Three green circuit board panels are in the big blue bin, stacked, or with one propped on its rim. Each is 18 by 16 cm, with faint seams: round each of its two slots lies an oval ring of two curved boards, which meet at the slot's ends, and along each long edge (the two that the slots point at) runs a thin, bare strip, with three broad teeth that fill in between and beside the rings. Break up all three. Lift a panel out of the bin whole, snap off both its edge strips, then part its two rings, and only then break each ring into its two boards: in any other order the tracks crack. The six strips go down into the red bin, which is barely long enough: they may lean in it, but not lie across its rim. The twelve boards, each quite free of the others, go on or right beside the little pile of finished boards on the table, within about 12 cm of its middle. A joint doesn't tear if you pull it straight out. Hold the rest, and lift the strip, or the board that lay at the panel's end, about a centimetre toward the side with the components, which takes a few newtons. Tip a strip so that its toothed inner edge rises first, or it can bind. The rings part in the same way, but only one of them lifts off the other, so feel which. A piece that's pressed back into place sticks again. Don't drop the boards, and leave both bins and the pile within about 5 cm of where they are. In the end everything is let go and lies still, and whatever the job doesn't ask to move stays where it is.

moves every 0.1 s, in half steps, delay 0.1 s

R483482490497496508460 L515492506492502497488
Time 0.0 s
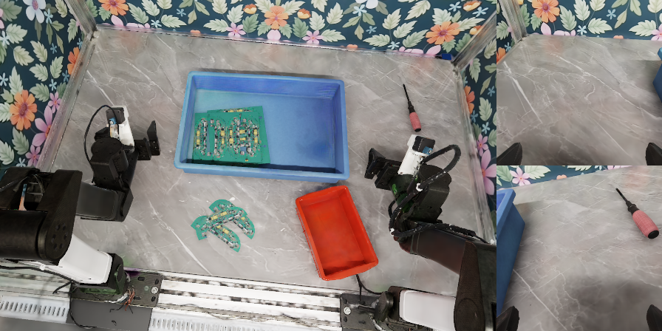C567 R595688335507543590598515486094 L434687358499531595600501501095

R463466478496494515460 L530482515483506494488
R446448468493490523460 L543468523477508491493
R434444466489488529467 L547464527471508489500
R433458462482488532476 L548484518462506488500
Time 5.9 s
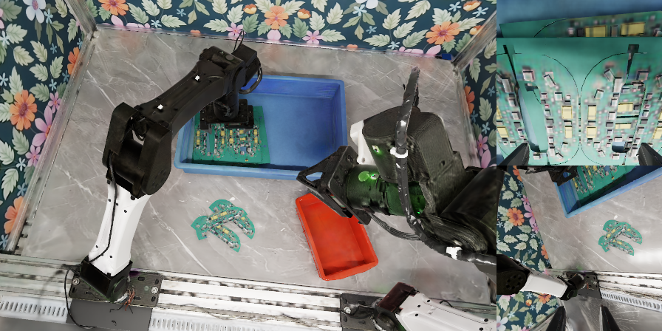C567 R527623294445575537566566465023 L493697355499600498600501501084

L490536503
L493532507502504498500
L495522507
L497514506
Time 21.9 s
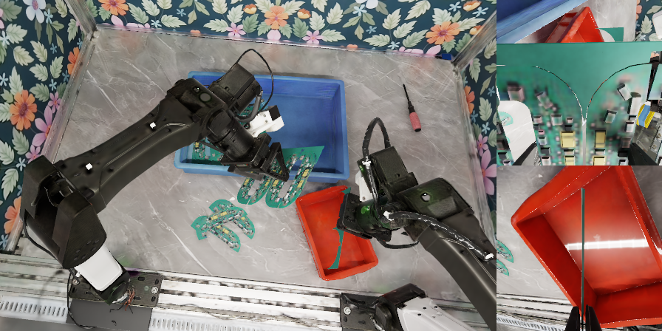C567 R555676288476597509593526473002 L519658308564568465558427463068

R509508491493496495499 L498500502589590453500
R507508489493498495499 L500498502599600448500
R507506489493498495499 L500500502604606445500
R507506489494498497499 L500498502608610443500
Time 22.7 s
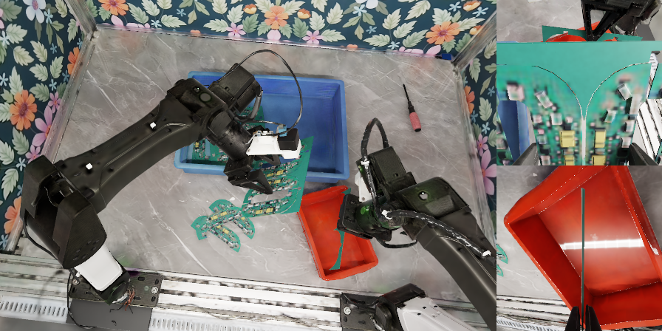C567 R556677288478597507594524474002 L517659307564568465460491409068

R501500494 L500498502527526487500
R500500496 L500498502515512492500
L500500502507506495500
L500498502506504497500
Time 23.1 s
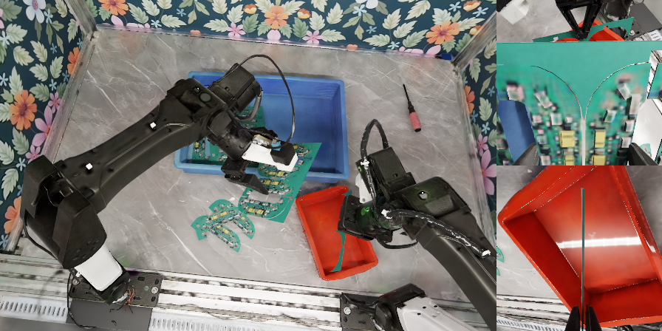C567 R557677288478597506594523474002 L517659307564568465450502413068

hold
hold
hold
hold
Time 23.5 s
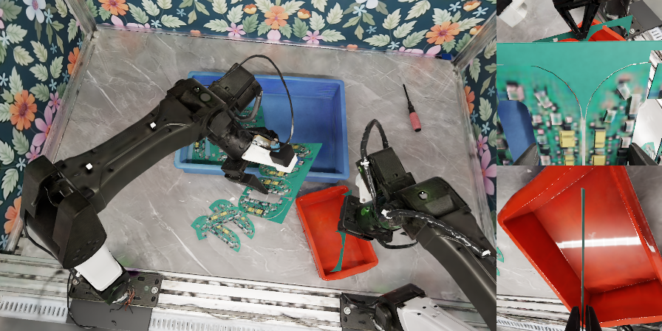C567 R557677288478597506594523474002 L517659307564568465449504414068

R500508504
R501514508
R500528514502500498499
R496536521
R495546523506500497499
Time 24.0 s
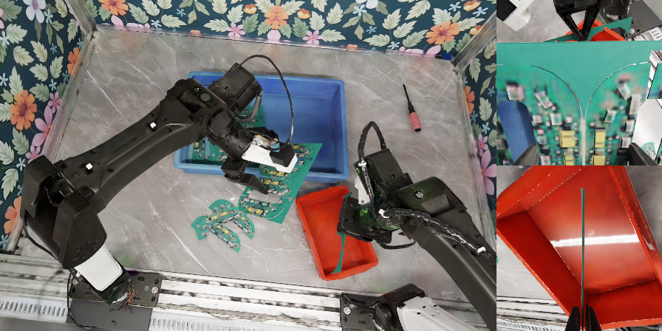C567 R557681287480598504594521473002 L517659307564568465449504414068

R493552523508500499499
R492556521508500501499
R488554522508500503499
R483546524510500503499
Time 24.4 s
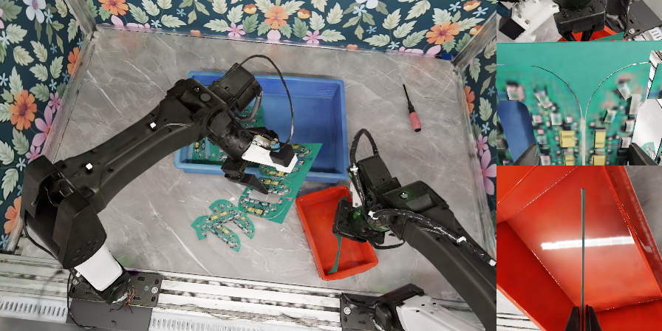C567 R557690288481598503594519473002 L517659307564568465449504414068

R481540524510500503499
R481530524510502503499
R482524522508502503499
R486512520508502503499
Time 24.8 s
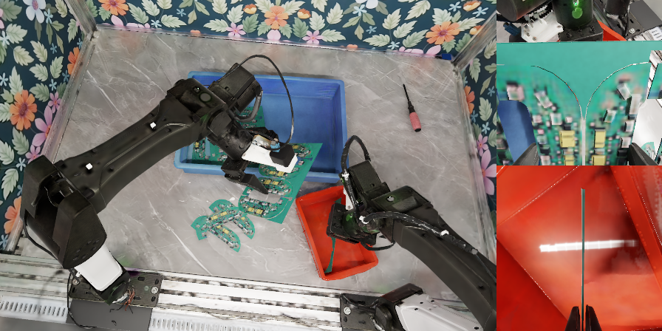C567 R556696289481598505595519474002 L517659307564568465449504414068

R490506515506502503499
R493500511504502504517
R495500509504502502517
R495500507502502502513
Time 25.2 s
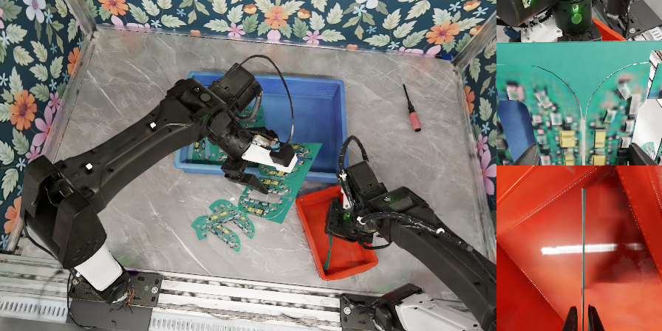C567 R555697290481598506595520474017 L517659307564568465449504414068

R495500507
R496502504
R496502502
R502490498
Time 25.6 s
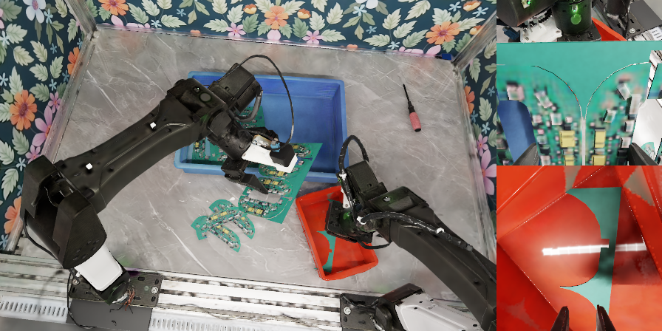C567 R555697291480598507594521474017 L517659307564568465449504414068

R507478495
R515448494
R521418493502500504500
R506386503510504513522
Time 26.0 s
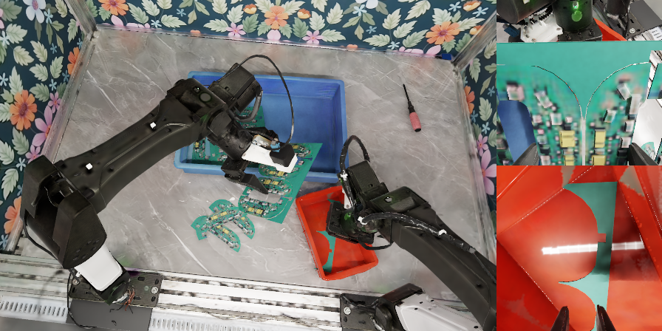C567 R556693291481598507594521473017 L517659307564568465449504414068

R490372503512504519522
R466368504513506529512
R448368506512510537500
R439368509513514541500
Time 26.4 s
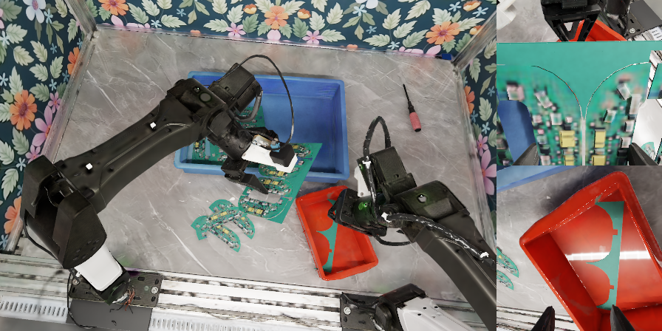C567 R553673294471594519590534472039 L517659307564568465449504414068

R433368512515516545500
R429364516518516546500
R430360520520516548500
R429362527522516546500
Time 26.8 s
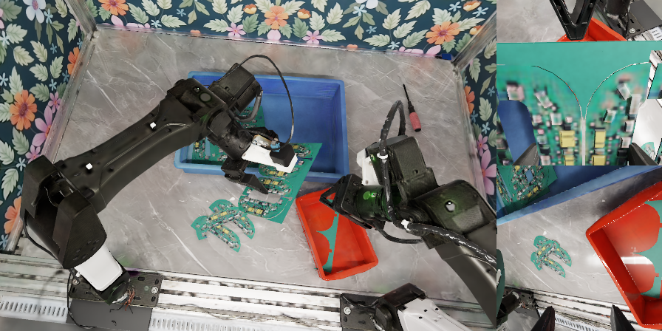C567 R544655297455585529579552469039 L517659307564568465449504414068

R427366531523516546500
R433406532519512538500
R442440535516510530500
R454476536510508519500
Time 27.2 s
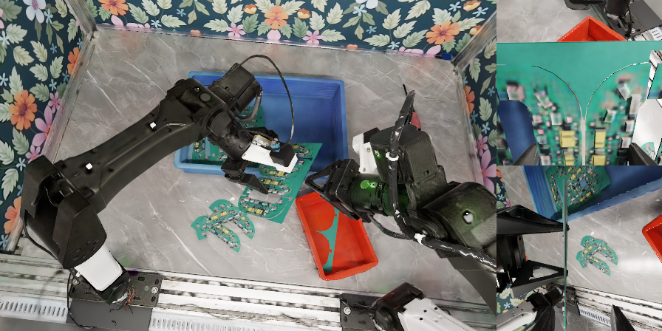C567 R534643300444574538567567469039 L517659307564568465449504414068

R460496535510506513500
R468506532509504509500
R475506529509504507500
R488502518506502503482
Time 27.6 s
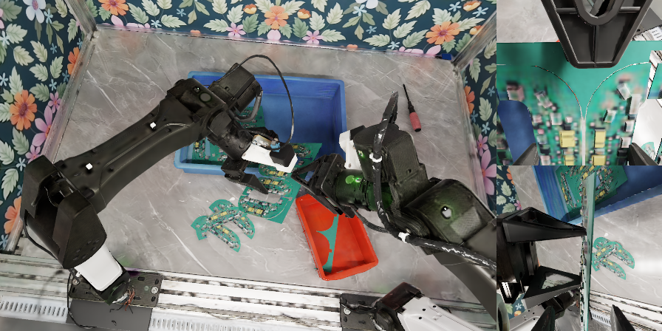C567 R529645303442572538564569468039 L517659307564568465449504414068

R496502504502502500482
R500500500500500498490
R500498502
R502496502
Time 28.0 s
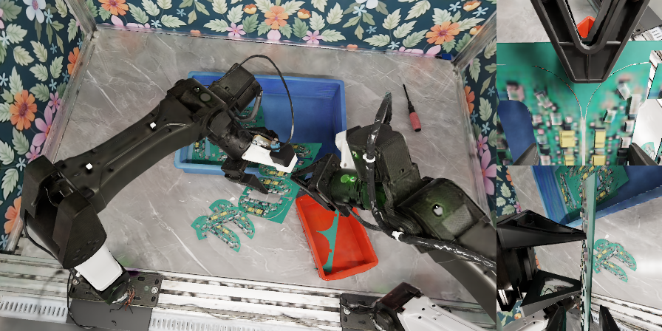C567 R528647303443572538565569467022 L517659307564568465449504414068

R502492502
R502490502
R500490504504500502478
R500488504504500502478
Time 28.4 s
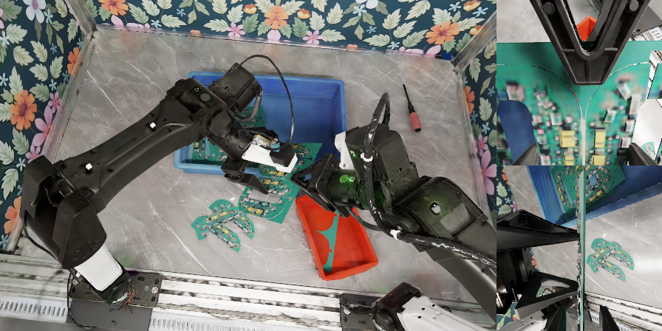C567 R528647303443573537565568466007 L517659307564568465449504414068

R500488504504500502493
R500490504
R500490502
R498490502
R496486502506500503499
R495484505507500505499
R491480507507500507499
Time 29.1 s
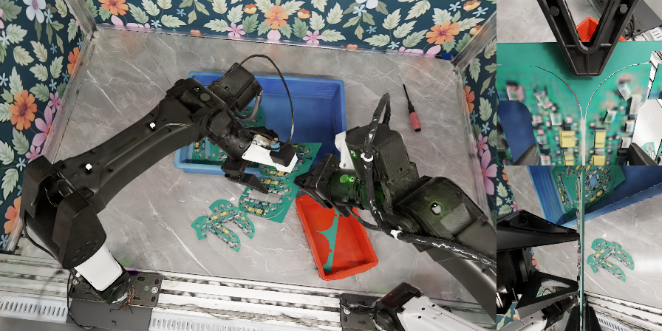C567 R528647303443573538565568466002 L517659308564568465449504414068

R485476510509500511499
R483472510512498513499
R481466512512498517499 L498504500
R481462512512498519499 L498504500
R481462512514500518499 L498506500
R481462512514500518499 L500506500
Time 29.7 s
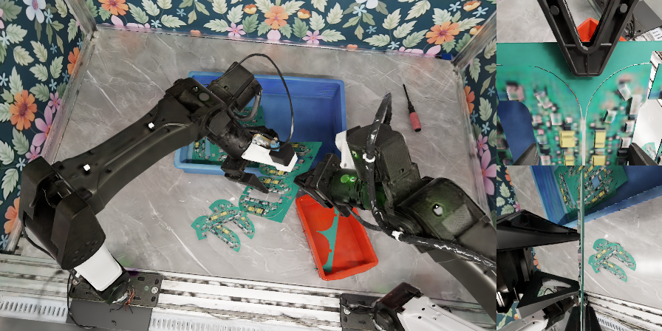C567 R528646303442572539564569467002 L518658308565568466449505414068

R481464510512498517499 L500508500
R483468512512498517499 L498510500
R483470512512498515499 L498510500
R483472510512498515499 L498510500
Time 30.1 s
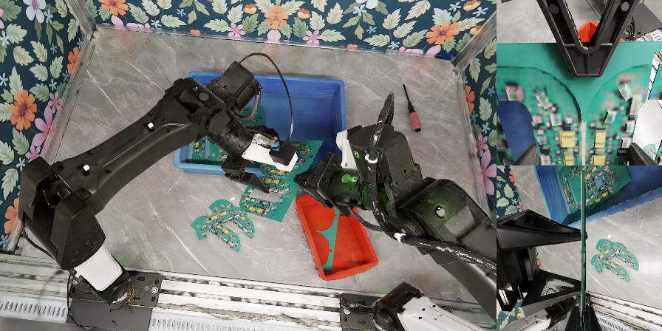C567 R528645303442571539563570468002 L518658308566567465449505414068

R483472510510498515499 L498510500
R489482505507498509499 L498508500
R494502501 L500506498
R500516498494500499499 L500506498
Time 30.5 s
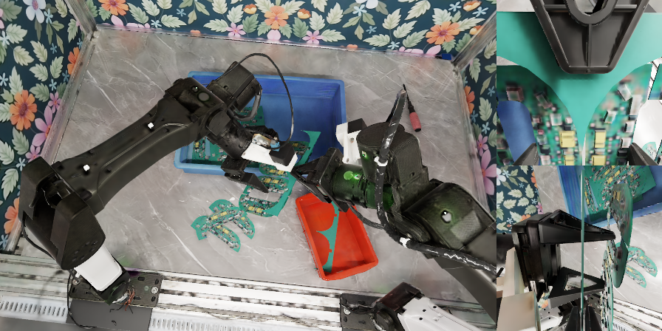C567 R525639305436563544558577474001 L517658308565568466450505414068

R502518498494502497499 L500506498
R502518498494502497499 L500504498
R502516498496500496499
R504514500496502496499
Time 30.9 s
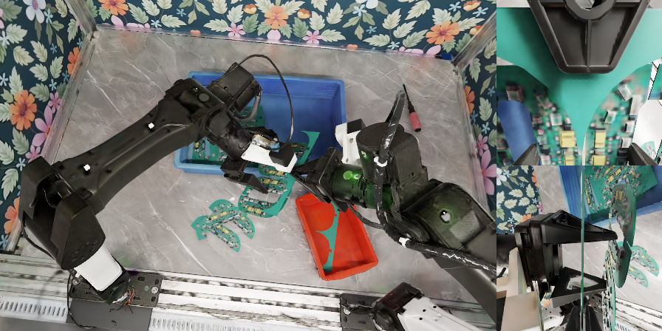C567 R525640305436563543558577473002 L517659308564568466450504414068

R504510500
R502508498
R504506500
R504504498
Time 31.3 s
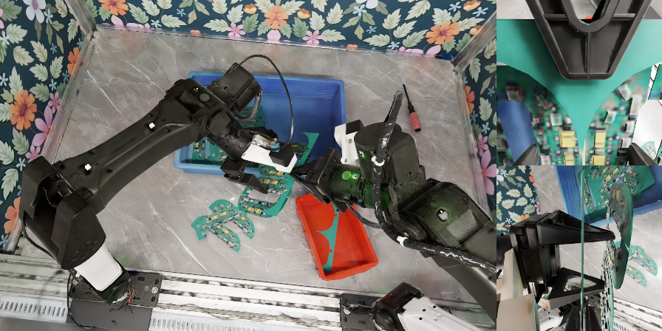C567 R525641305436564543558577472002 L517659308564569466450504414068

R504502500
hold
hold
hold
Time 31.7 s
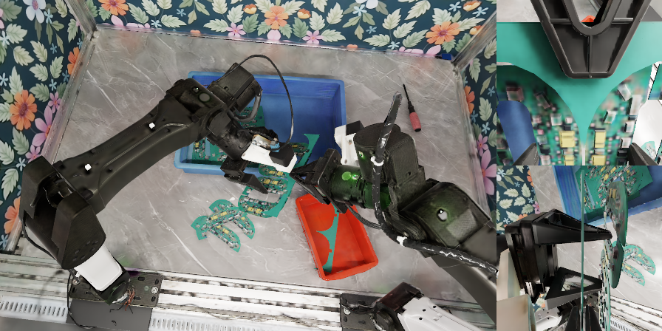C567 R526642304436565542558576471002 L517659308564569466449504414068

hold
hold
R515482490
R530466478
R552456466500498496499
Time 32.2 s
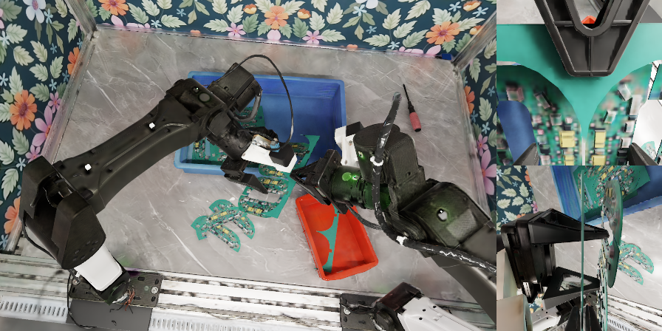C567 R527642304438567541559574469002 L517659308564568466449504414068

R565442456504494496499
R563480452498488486499
R553530453489482477499
R537554459485480476499
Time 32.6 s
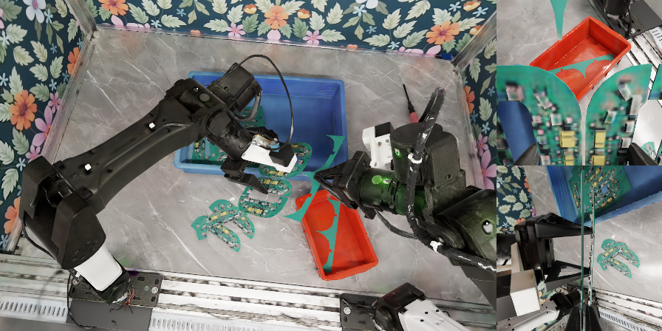C567 R537638299441569541562572469002 L517659307564568465449504414068

R534570466483480474499 L500500500479478511500
R534580468483480472499 L500500500456456523500
R535586470482482470499 L500500500441440531500
R537586473482482470499 L500500500432430536500
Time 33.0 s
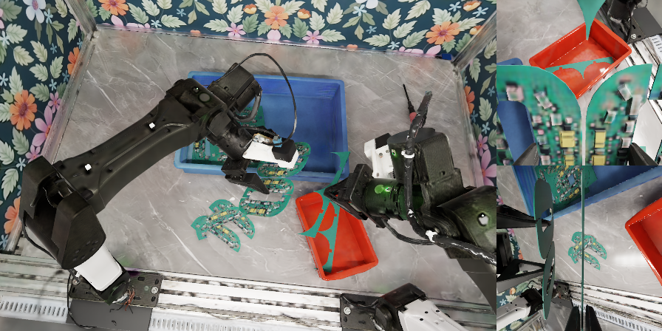C567 R542648295448580530573559467002 L517659307564568465462489408068

R541586475484482468499 L502498502426424539500
R544584479486484467499 L502498502426422539500
R544586477486484467499 L502498502426420539500
R544586479486484465499 L502496504426420539500
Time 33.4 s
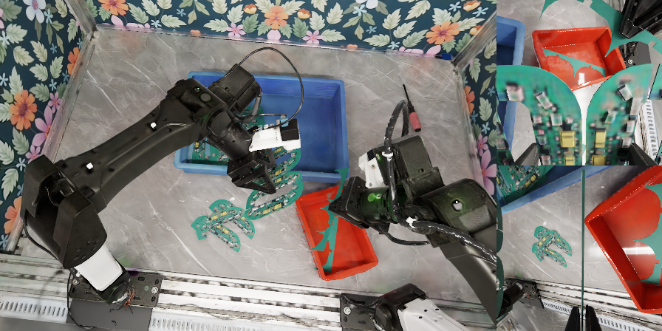C567 R548661292459589519583545468002 L518659307564568464501453412068

R544582479486484467499 L502496504428422539500
R542576483486484469499 L472494503451434532500
R540568483489486471499 L442494503473448525500
R533552488491488477499 L434490500490462519500
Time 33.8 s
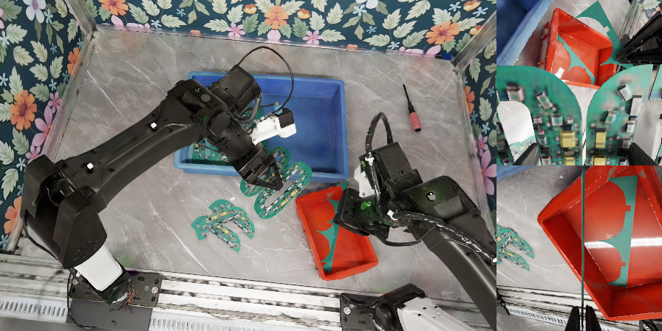C567 R553674289472596508591529470002 L516661306563569463536433435068

R523532493496492484499 L420478507506468517500
R514514498501494492499 L415476510512470517500
R508506501502496496499 L402486508513470521500
R508504499 L423492509510476519500
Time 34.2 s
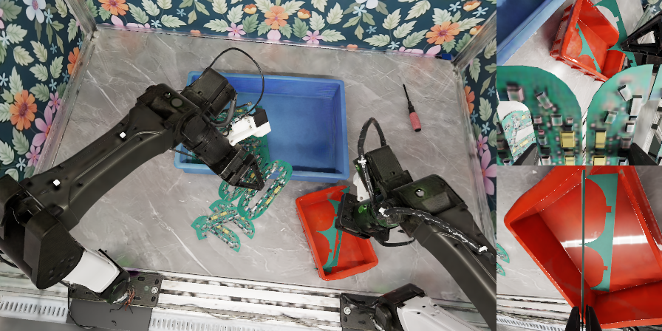C567 R555677289477597506593524472002 L504658306563573473549435441068

R506504497 L422494507511478521500
R506504497 L416498506511476523500
R506504497 L400498504511472525500
R504502498 L418494504513478521500
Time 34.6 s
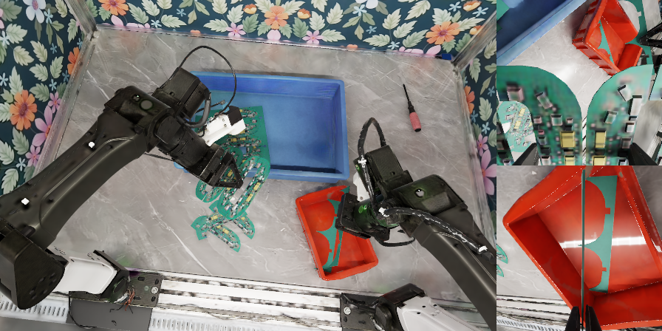C567 R555677289477597506593524473002 L492658307560578481560441446068

L418496502511480521500
L414500502511480523500
L398504502509476527500
L417500500511482523500
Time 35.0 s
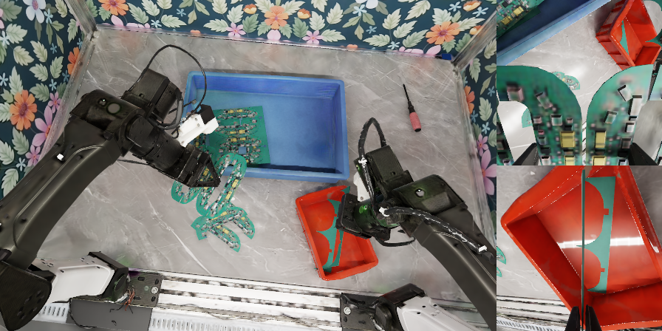C567 R556678289478597506594523474002 L481657308555582489570446453068

L415500498509482523500
L409502497507482525500
L395504498507478529500
L417502496507484525500
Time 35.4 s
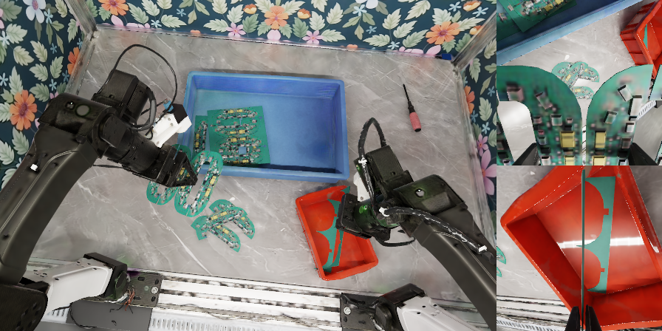C567 R556678289478597506594523474002 L469657308550587496579453461068

L418512491505486526500
L412522492505482528500
L403528493504480530500
L410542492504480532500
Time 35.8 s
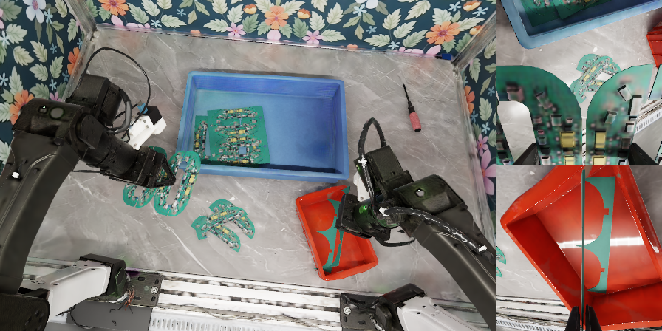C567 R556678289478597506594523474002 L458660308542591500586460470068

L421556495504480532500
L427570497504480532500
L442550507507484527500
L441548513509482527500
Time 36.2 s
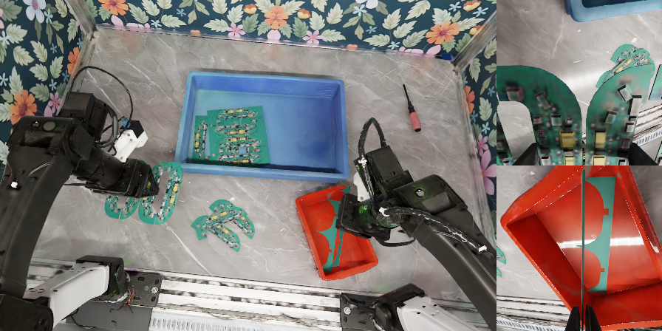C567 R556678289478597506594523474002 L449670305533595499592468479068

L438552517511480529500
L429566512508474531500
L441548513507480527500
L442546517509480527500
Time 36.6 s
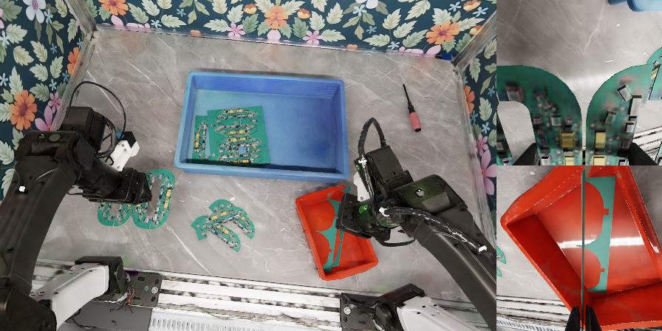C567 R556678289478597506594523474002 L442680304524597499596476487068

L436552520507478529500
L427566515504474532500
L439550515505478528500
L440552517505480528500
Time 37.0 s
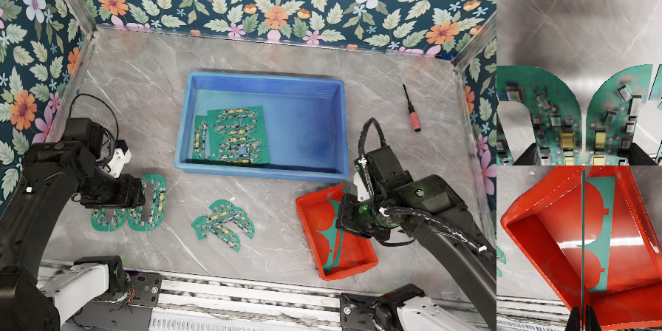C567 R556678289478597506594523474002 L436690304516599500599484497068

L438556517504478530500
L435562514502478530500
L447556514503482526500
L458548519507488521500
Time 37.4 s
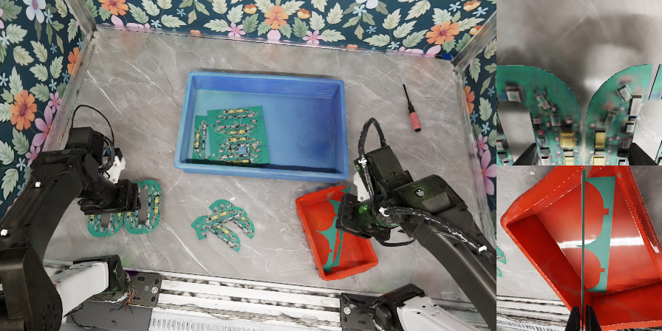C567 R556678289478597506594523474002 L430699304509600498599491505068

L468540520510492517500
L472536517508494515500
L474520517508494515500
L476508517508494515500
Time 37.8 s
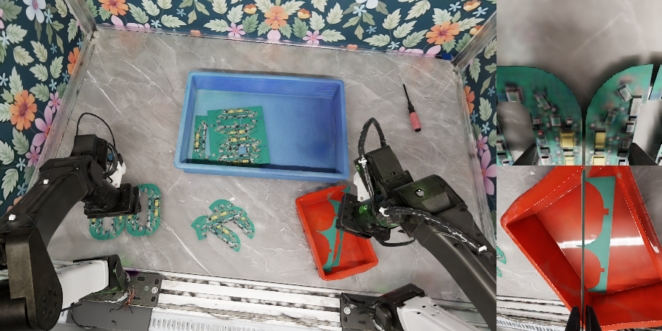C567 R556678289478597506594523474002 L429705304508600498600492506068

L476504515506494515514
L476504515506496513512
L475506513506496513508
L473506509504496516500
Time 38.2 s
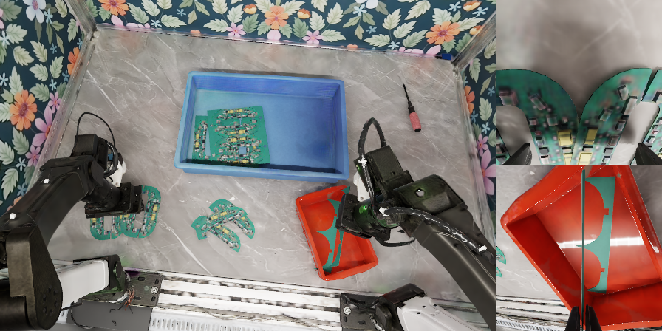C567 R556678289478597506594523474002 L430705305508600499599492506080

L473506509504496516500
L473506509504496516500
L473484509504496516500
L473462511504496516500
L459456527504484516464
L449452544504474516464
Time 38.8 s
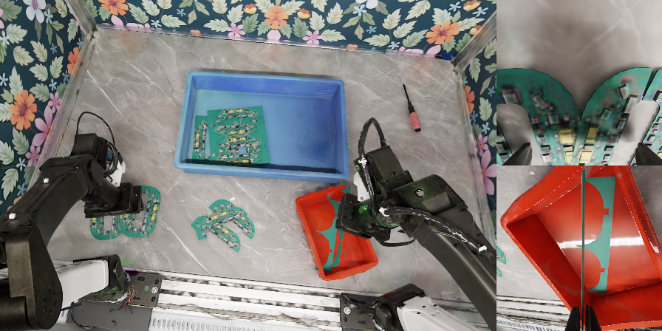C567 R556678289478597506594523474002 L429703306508600500599492507064

L438466552500464514480
L439484547496462515500
L446492539493466513500
L452492534496470515500
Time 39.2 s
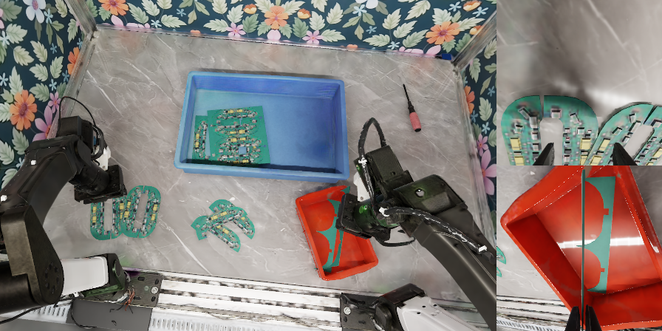C567 R556678289478597506594523474002 L423700314507600500597493523044

L453490532498474514500
L457490527500476514500
L458490523500478514500
L464490518500484514500
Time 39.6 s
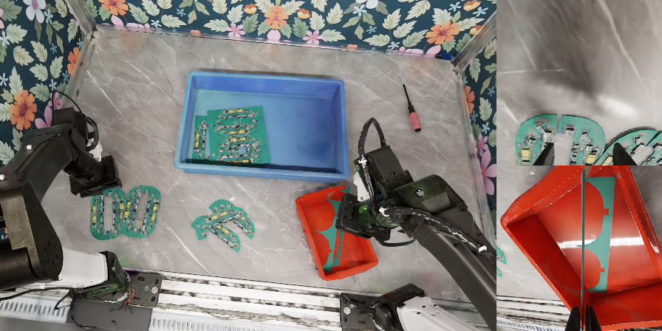C567 R556678289478597506594523474002 L420700318507600499594494533044

L469490514498442514500
L473490509498398514500
L474490505495360513500
L474490505495342513500
